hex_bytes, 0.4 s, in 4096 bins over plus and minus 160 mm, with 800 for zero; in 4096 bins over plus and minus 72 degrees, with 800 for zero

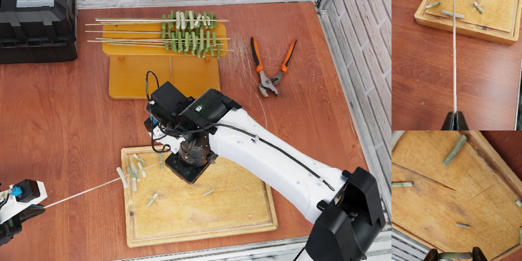R 65 739 244, 1 100 0, 62 0 78, 31. L -239 767 154, 64 71 29, 42 0 -91, 1. Camera 872, 9 91 40, 99 -10 0

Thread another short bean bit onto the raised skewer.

92F9269257FE7E8474B10800800800800800800FFF
